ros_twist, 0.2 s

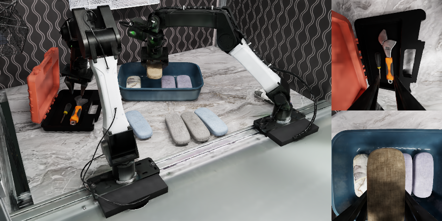R 427 -13 113, 36 -16 -92, -45 -89 -2, 61. L 411 312 98, 19 13 -97, -50 -84 -21, 33. Camera -608 517 667, 73 -41 -55, -48 -87 1

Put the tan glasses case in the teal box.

right_twist: {linear: {x: 0.021, y: 0.005, z: -0.105}, angular: {x: -0.01, y: 0.01, z: 0.01}}
right_gripper: {position: 0.020}
left_twist: {linear: {x: 0.014, y: 0.013, z: 0.123}, angular: {x: 0.30, y: -0.40, z: -0.08}}
left_gripper: {position: 0.033}
